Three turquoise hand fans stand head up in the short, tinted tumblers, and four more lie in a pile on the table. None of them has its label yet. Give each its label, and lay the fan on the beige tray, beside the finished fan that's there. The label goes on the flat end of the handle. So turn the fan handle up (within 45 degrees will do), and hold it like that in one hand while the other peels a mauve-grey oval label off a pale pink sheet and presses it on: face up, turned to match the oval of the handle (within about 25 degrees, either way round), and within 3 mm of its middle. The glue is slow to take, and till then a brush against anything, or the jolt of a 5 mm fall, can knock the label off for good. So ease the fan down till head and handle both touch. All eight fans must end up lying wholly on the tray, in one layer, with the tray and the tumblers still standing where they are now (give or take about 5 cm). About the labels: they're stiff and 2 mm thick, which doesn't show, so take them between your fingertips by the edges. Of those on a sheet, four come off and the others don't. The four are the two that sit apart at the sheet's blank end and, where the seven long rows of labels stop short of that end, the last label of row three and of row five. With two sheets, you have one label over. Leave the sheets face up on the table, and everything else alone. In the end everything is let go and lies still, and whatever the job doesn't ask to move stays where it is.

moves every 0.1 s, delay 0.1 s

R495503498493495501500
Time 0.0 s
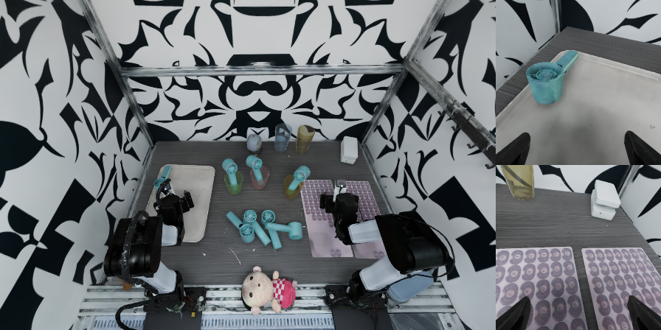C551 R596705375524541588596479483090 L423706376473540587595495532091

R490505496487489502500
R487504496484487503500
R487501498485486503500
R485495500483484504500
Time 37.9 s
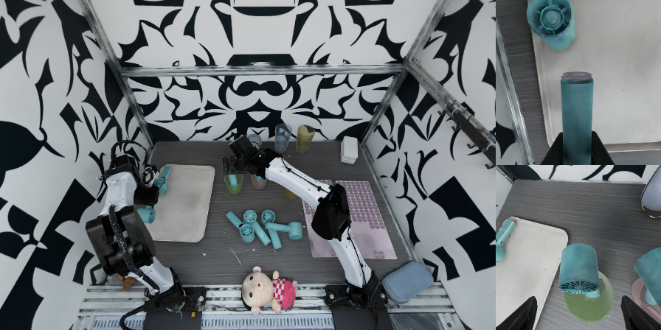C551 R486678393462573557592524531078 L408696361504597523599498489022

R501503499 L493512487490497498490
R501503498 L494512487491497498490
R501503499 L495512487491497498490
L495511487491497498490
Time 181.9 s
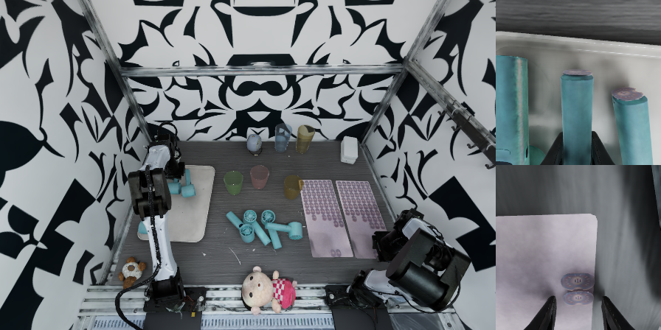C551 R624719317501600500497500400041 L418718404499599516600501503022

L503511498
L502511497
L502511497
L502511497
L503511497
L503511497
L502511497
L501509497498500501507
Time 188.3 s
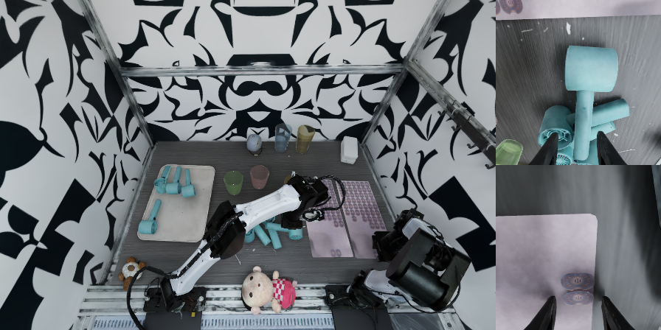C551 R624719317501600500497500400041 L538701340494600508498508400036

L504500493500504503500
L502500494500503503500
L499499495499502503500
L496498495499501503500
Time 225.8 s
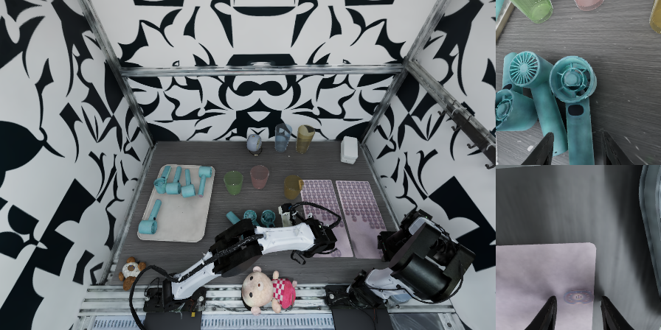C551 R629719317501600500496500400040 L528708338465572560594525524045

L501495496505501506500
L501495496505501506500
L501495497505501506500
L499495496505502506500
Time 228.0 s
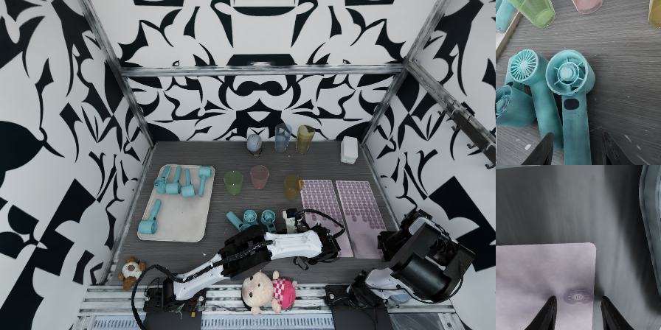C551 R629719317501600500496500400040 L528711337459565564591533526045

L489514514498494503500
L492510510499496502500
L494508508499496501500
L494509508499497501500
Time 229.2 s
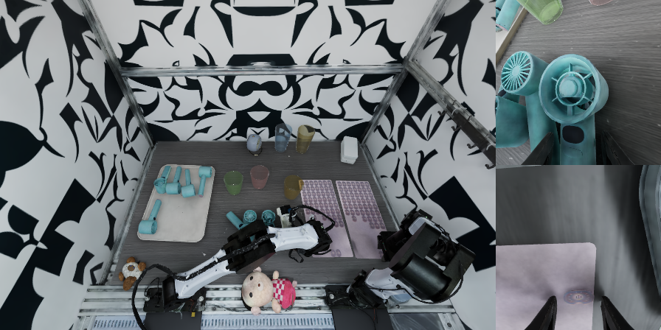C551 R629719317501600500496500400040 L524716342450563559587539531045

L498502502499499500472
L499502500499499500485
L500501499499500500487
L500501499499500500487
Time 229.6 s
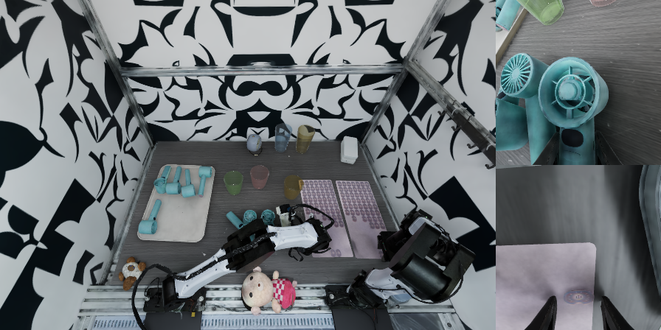C551 R629719317501600500496500400040 L523716343450563559587539532031

L500501499499500500487
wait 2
L500494499500500498490
L500487499500500496490
L500478499501499493490
L500470500501499491490
R500504499499499501500 L501464501499496487490
R499508498498499502500 L504458503499495484490
R499508498 L505460505497492481490
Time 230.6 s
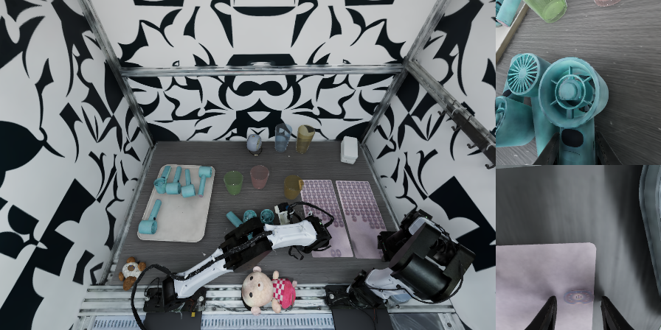C551 R629719317501600500496500400040 L523713343452567556587535534031

R498507497 L507463506495490478490
R498505498 L507466508493488477490
R498505498 L508469508492486476490
R498506497 L508470509491485475490
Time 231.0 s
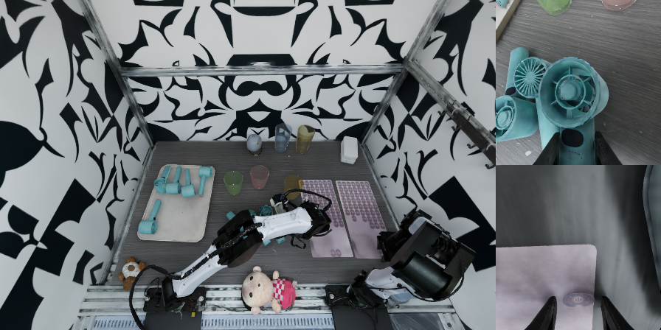C551 R629720317500600499496499400040 L524708345458579545588523542031

R498506497 L508470508491485475490
R498506497498500501496 L507469507491485474490
R497505497 L508467508491484474490
R497505496498500502494 L509467508491484473490
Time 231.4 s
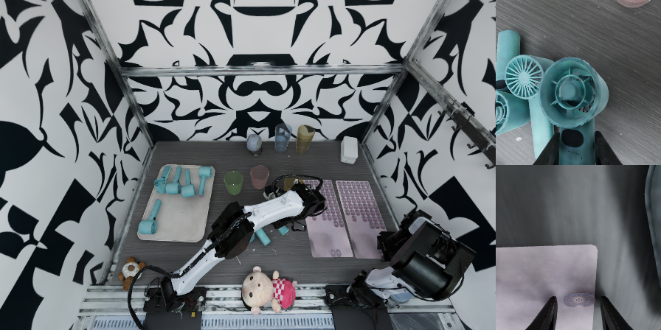C551 R629720317500600500497500400038 L524705349468590529583512554031

R497505495497500501500 L511466509492484473490
R498505495497500501495 L510467508492484474490
R498505494497500501500 L513466509492484473490
R498505494497500501494 L513465509492484473490
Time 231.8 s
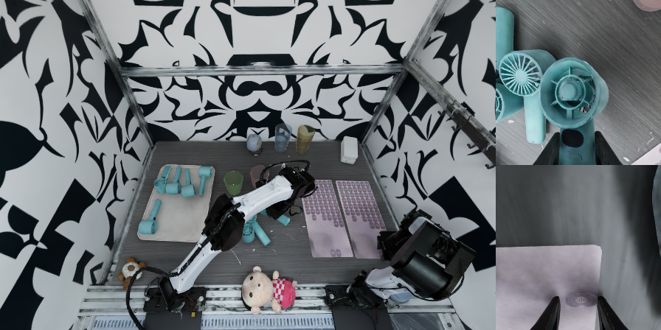C551 R629720317499600501497501400033 L524703353483598513573504568031

R497506493496500501495 L513463510492484473490
R497506493496500501494 L513462511492484473490
R497506493496500501495 L515461511492484472490
R497506493496501501493 L514461510491484473490
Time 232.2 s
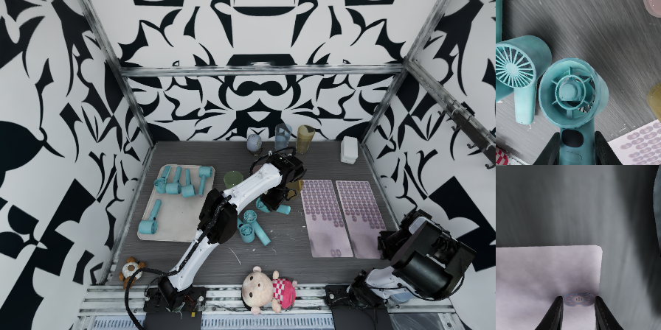C551 R629720317499600501497501400028 L525699357501600500560500580031

R497506493496501501494 L515461510491484473490
R498500494498500500494 L516459512492484473490
R498494495500500498504 L516461512491484473490
R499488495502501496500 L514464514492484475490
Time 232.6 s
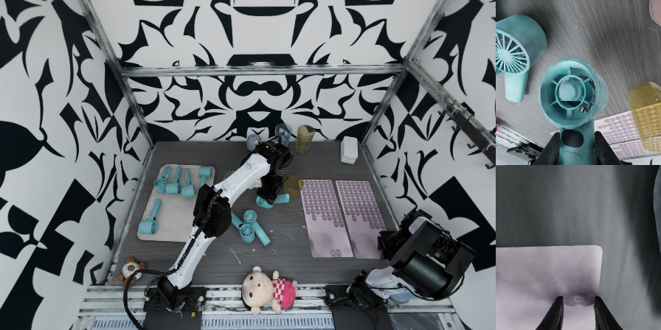C551 R629720318499600501497501400027 L525695362520598490545500589031

R499483495504501494500 L512465517494485476490
R498476496505501493500 L512469512498490481490
R494474496505501494500 L514472507501495485490
R487473498504502496500 L515475502503498489490
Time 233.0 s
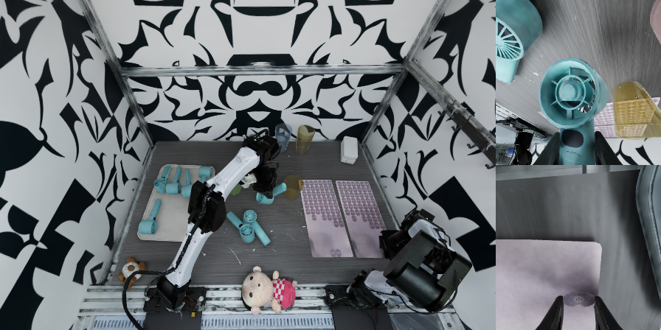C551 R629715318506600507497507400027 L524692366535593486531503595031

R481473500504502498500 L514476500503499490490
R474473504502502502500 L513476500504500491490
R470472508502503504500 L513476500504500491490
R467472514502503506500 L511478501505500492490
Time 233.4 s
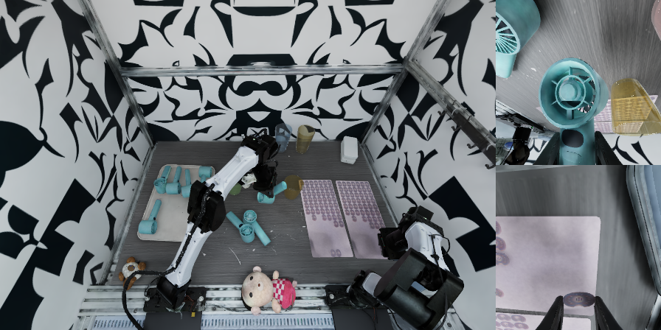C551 R624708319508599511499511401027 L525691367538591485530503595031

R464472516501504507500 L508480500504500494490
R463472516501504508500 L505485499503501496490
R463472516501504509500 L503494498
R463474515500505509500 L501502500
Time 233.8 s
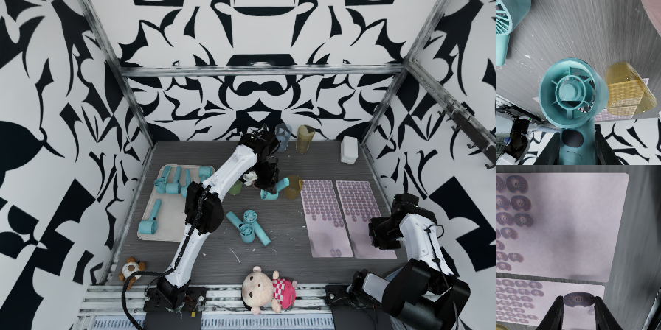C551 R614701325502599513502513401027 L528685367544589489530497595031

R463475514499504509500 L499505500
R462475514499504509500 L498506500
R463474514500504509500 L498506500
R463474514500504509500 L498506500
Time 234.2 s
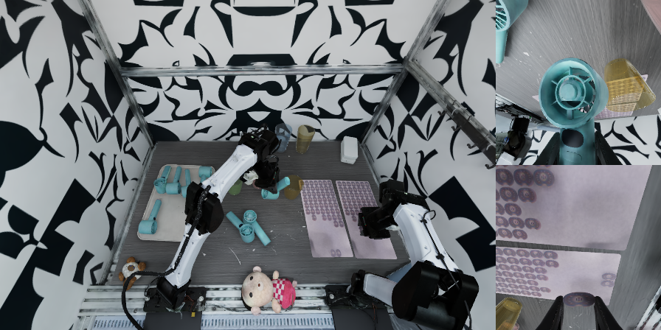C551 R603694332495599513503513401027 L528684367544589489530496595031

R463474514500503509500 L499506500
R463474514499503509500 L499507500
R463473513499503508500 L499507501
R463473513499503508500 L499507501
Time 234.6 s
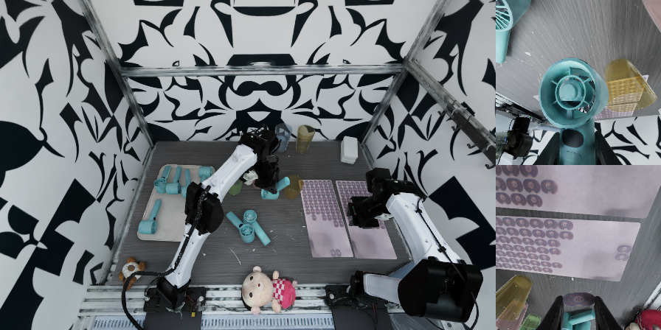C551 R592687338487598514504515401027 L528684367544589489530497595031

R462474512499503508500 L499507501
R474481506499503506500 L499505501
R477482505498503506500 L499503500
R479483504498503506500
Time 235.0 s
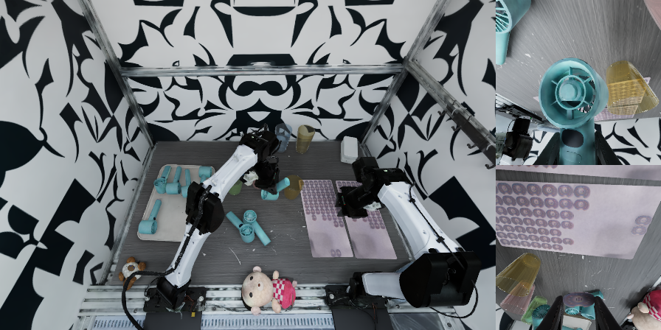C551 R582682344481597514504515401027 L528685367544589488530498595031

R476481506499502505500
R482485503500502504500
R485486501499502504500
R488488501499502503500
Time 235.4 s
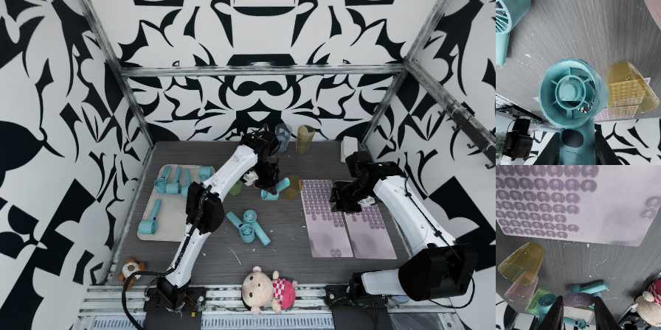C551 R576678346477596514504515401027 L528685367544589488530498595031

R487487502499502503500
R487488501500501503500
R489488500500501503500
R489489500500501503500
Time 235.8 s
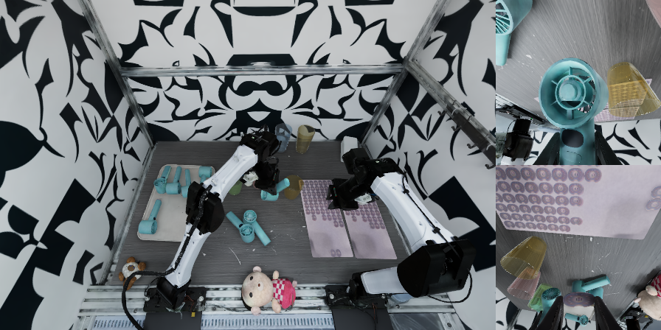C551 R573677348475596514503515401027 L528686367543589488530499595031

R489489500499501503500 L500498501
R489489500499501503500 L500498501
R492490499 L500498501
R495491497
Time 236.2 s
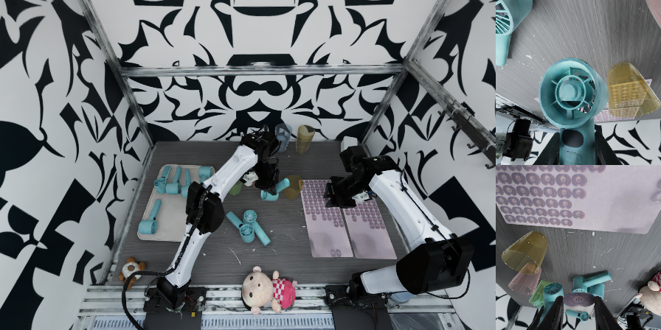C551 R571675349474595514503515401027 L528686367543589488530499595031

R496493496 L501498501
R497493497 L501498501
R497493497 L501498501
R497493497 L500498501
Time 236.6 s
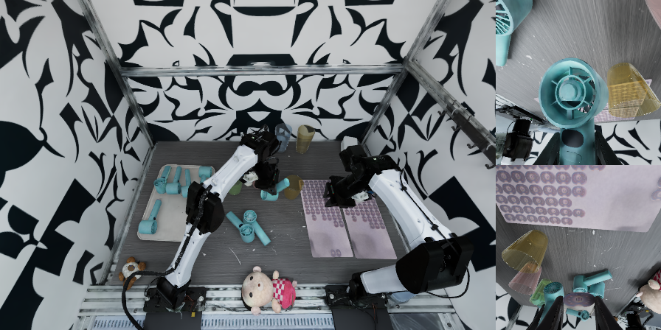C551 R571675349473595513503515401027 L528686367543589488530499595031

R497494497 L500498501
R498496497
R499497498
R500498499
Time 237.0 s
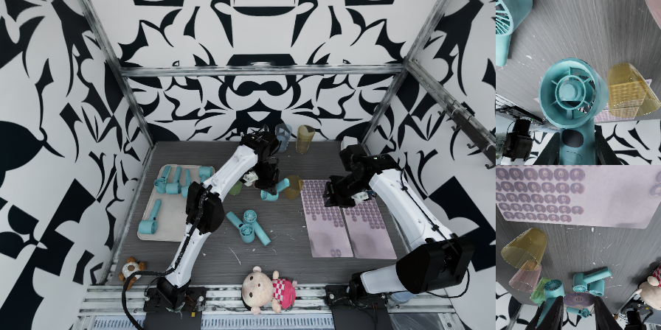C551 R570674348473595513502514401027 L528686367543589488530499595031

R500498500
hold
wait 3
R488492506501499502500
R477486512501499504500
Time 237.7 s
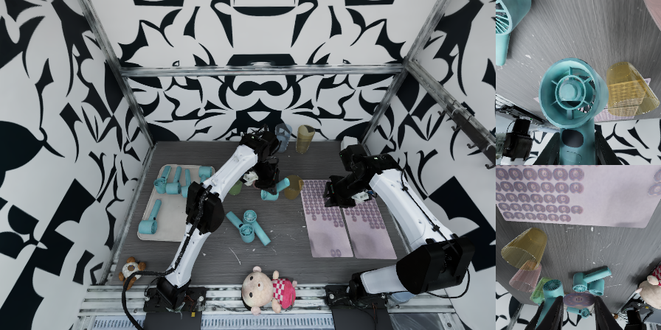C551 R570673348472595513502514401027 L528686367543589488530498595031

R467482516501499505500
R465486517498499506500
R465489517497500506500
R466489517497500506500
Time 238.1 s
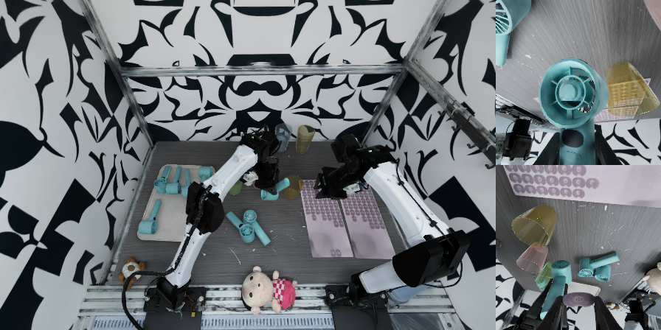C551 R559666353467593516505519402027 L528686367543589488530498595031

R466489516497500506500
R467490515497501506500
R476495511496501504500
R480499510496501503500
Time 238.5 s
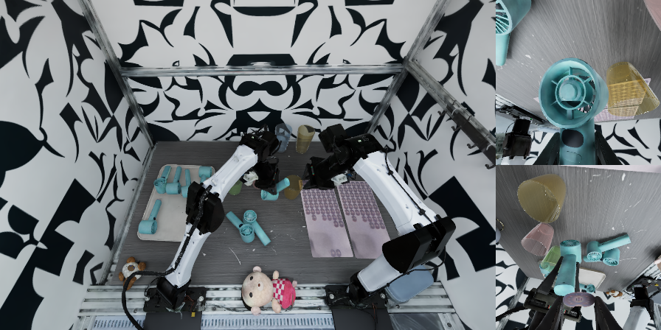C551 R549660358460590516505520402027 L528686367543589488530498595031

R483502510496501502500
R482502511497500502500
R483505510498500502500
R486508509
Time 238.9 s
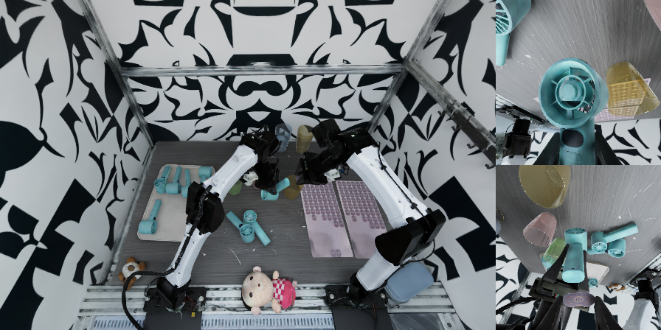C551 R543657361457589516505520402027 L528686367543589488530498595031

R488509509499500501500
R489508511
R491510511
R492512510
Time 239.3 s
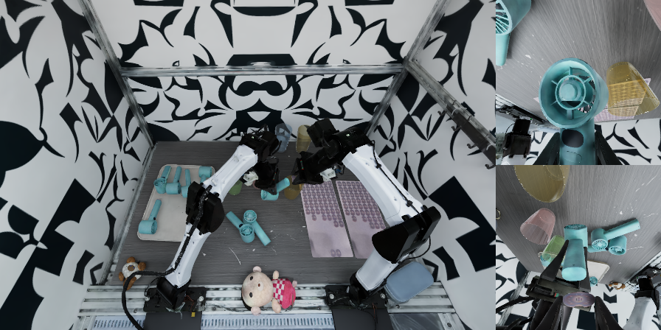C551 R540658361457589515505519402027 L528686367543589488530498595031

R492515509
R493516507
R495515506
R497512506
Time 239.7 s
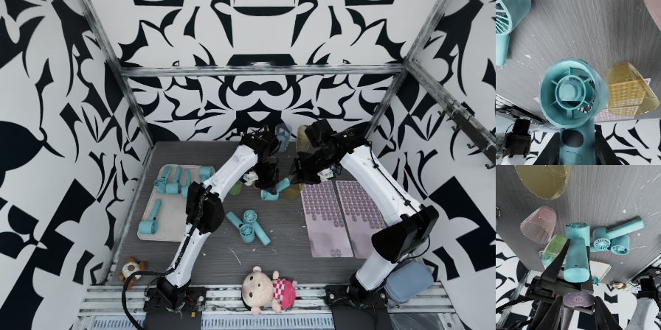C551 R539659362456588515505520402027 L528686367543589488530498595031

R497511506
R498511506
R498509505
R499507504
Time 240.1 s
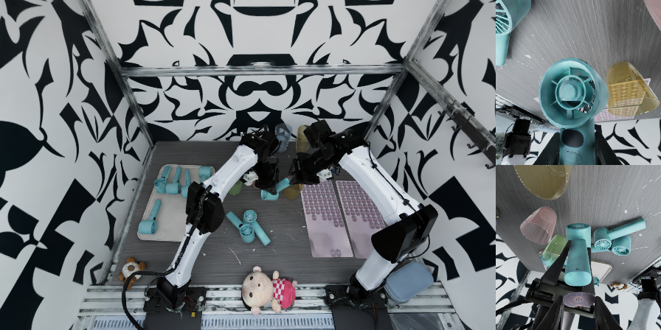C551 R538660363456588516505520402027 L528686367543589488530498595031

R499505502
R500503501
hold
hold
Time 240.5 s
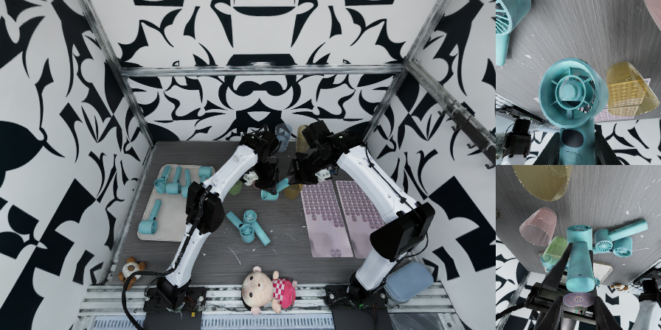C551 R538662364456589515505519402027 L528686367543589488530498595031

hold
R500501499
R499501499
R498503499
R497503500
R497504501
R497504501
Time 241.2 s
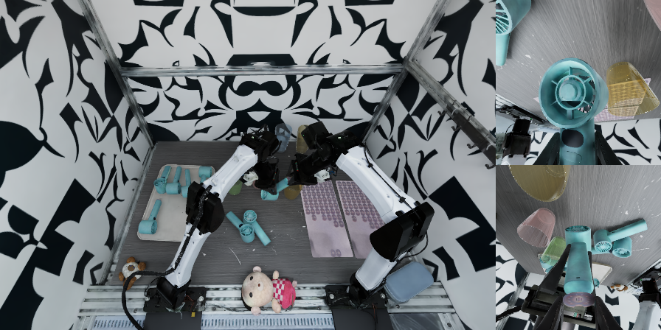C551 R537663363456589514505518402027 L528686367543589488530498595031

R497505501
R497505500
R498501501
hold
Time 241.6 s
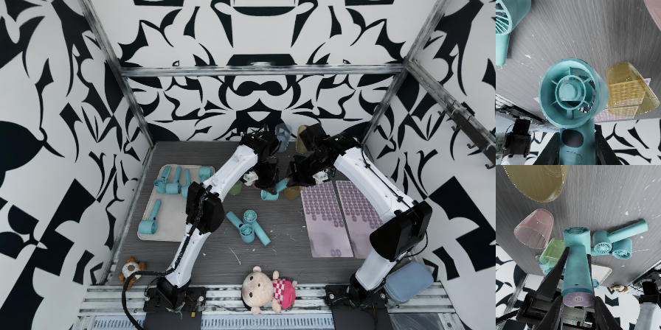C551 R537665363456589514505518402027 L528686367543589488530498595031

R499497501
R499497500
R500498500
R500498500
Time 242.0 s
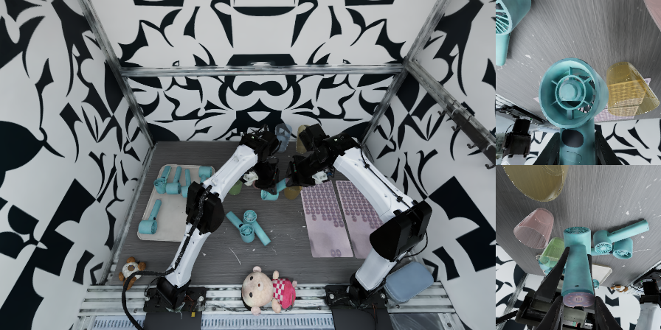C551 R536665363456589514505518402027 L528686367543589488530498595031

R500498500
R500498500
R500498500
R500497500
R500498500
R500497500
R500498500
R499499501
R499499502
R498501501
R498502501
R498502501
hold
L502499499
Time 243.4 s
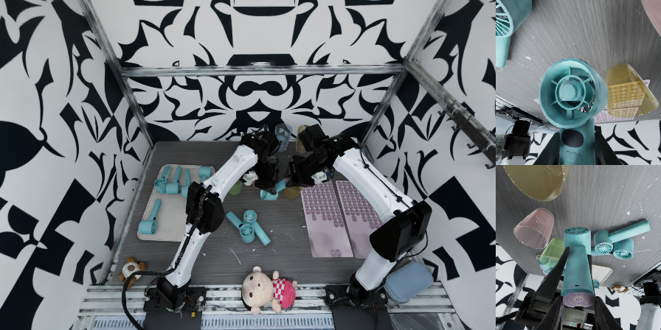C551 R536665364456589514505518402027 L528686367542590489530498595031

L502499499
hold
L502499499
L502499499
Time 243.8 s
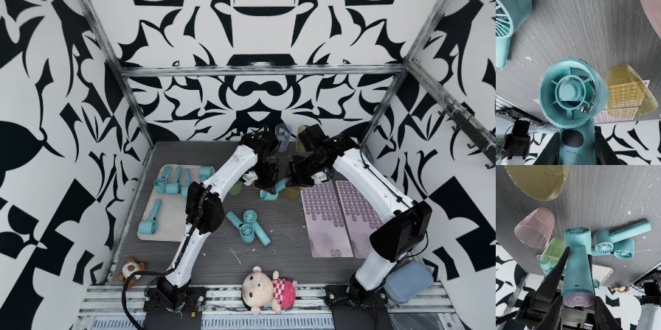C551 R536665364456589515505519402027 L527686367542590489530498595031

L502499499
L502499499
L502499499
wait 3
R500500500499499500514
R500500500499499500509
R500501500499499500505
R501501501 L499502501
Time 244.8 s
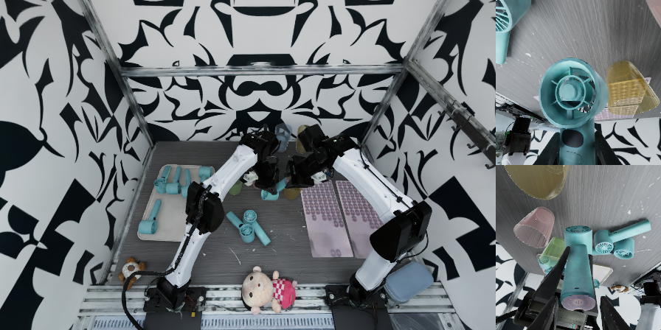C551 R536665364456588515505519402037 L528685367544589487530499595031

L497503502
L497503502
L497503502
R502499500500500500505 L497503502
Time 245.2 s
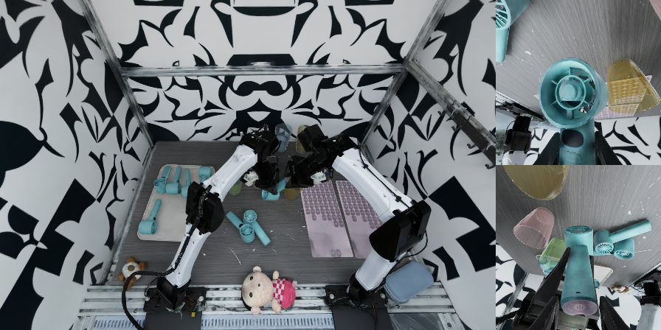C551 R535666364456589514505518402037 L529685366545588487530499595031

R502498500500500500505 L497503502
R501498499 L498502501
R501498499 L498502501
L499502500
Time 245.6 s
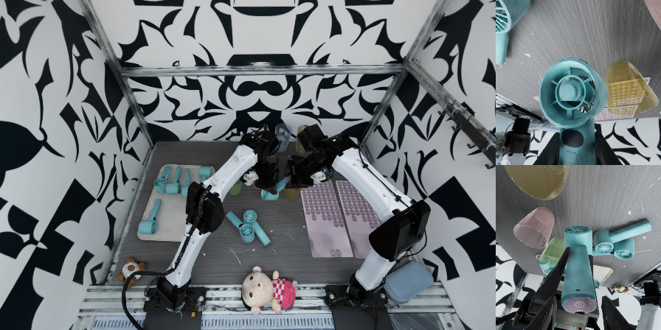C551 R535666364456589514505519402041 L528685367544589488530498595031

hold
hold
hold
R503495497499500500500
R507490494499499499500
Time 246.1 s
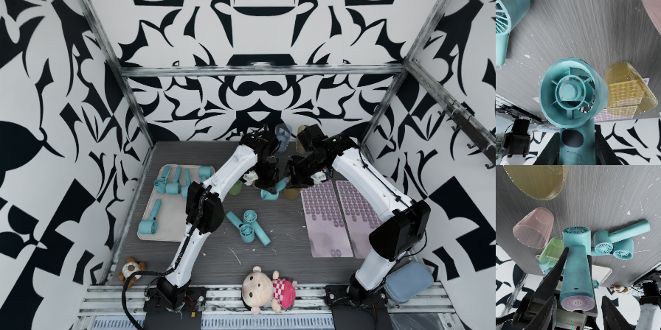C551 R535665364456589514506518402041 L528685367543589489530498595031

R510483495
R513478497500500500500
R519494493500502497500 L486501493503506504490
R523512487499502494500 L473500488506511507490
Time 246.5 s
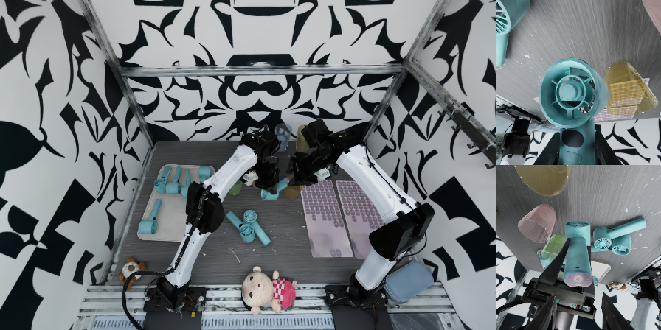C551 R537659363456588515506520402041 L528686367543590488530498595031

R527526479497502492500 L462495483508514509490
R529524478499502492500 L458484484511515508490
R529521481502503492500 L457480486512516508490
R529521483503503492500 L456483487512516509490
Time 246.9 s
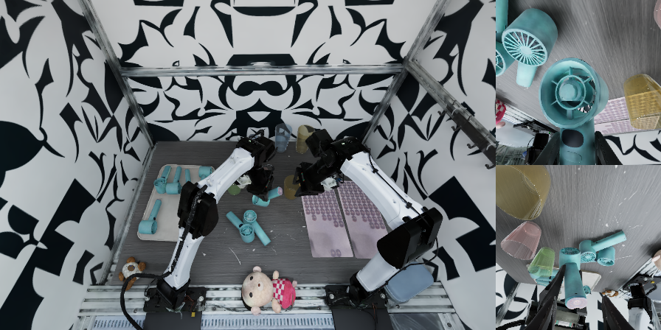C551 R544667355462592508507512401041 L518687360533594487543498590031

R528523484503503492500 L453489488511515510490
R529524485502503491500 L451493489510515512490
R529525484502503491500 L450494491511515512490
R529525484502503491500 L451494493512515512490
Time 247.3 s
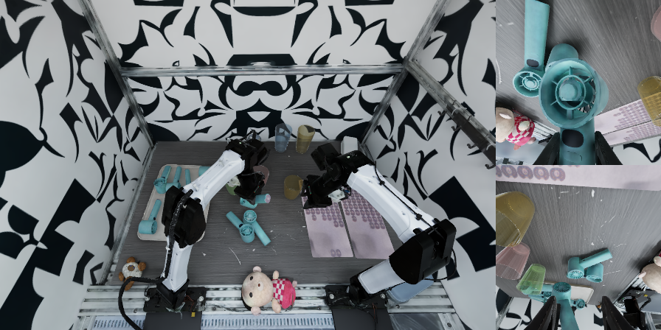C551 R552675347469595507506509401041 L506685355523597491558494582031

R529525483502503491500 L450496494513515512490
R529524483502503491500 L451496498514516512490
R529525483502503491500 L451498503514516512490
R530526482501503490500 L451499506515516512490
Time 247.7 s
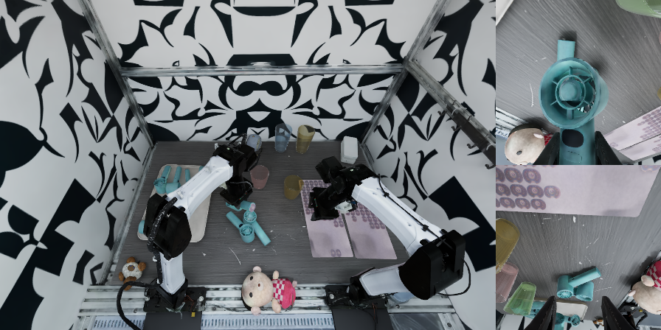C551 R559683340476597505505507400041 L493684351512599498570493571031

R530527482501503490500 L451501508515516513490
R530527482501502490500 L451501509516517514490
R530527481501502490500 L451500512516517514490
R530527481501502490500 L451501515517517514490
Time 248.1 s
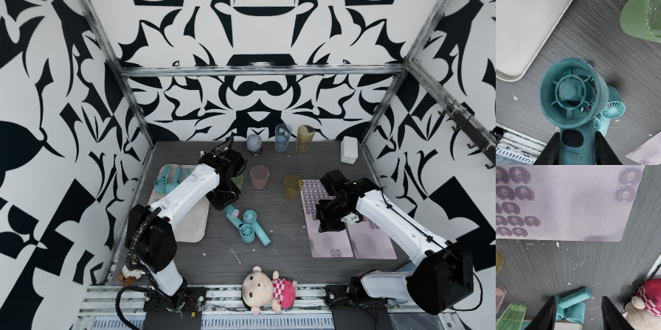C551 R566692333484599504504504400041 L479686350502600508581493558031

R530527481501502490500 L451501517517517515490
R530527481500503490500 L451501518517517515490
R529527482501503490500 L452500519517517516490
R528527483501502490500 L452499519518517516490
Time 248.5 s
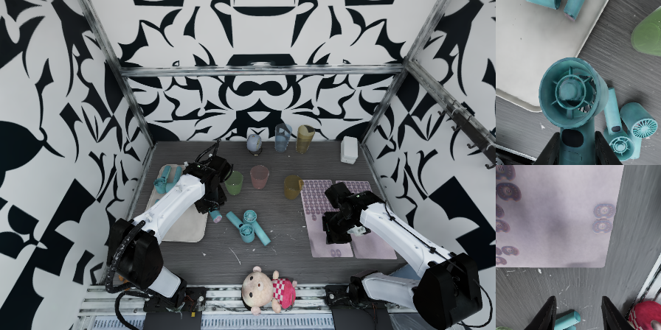C551 R574700326491600502503502400041 L465688351493598520590497543031

R525528486501502491500 L453498520518517516490
R522528490502502492500 L453496521519517517490
R517527494502502494500 L453495523519517518490
R513526498503501495500 L453494524519517518490
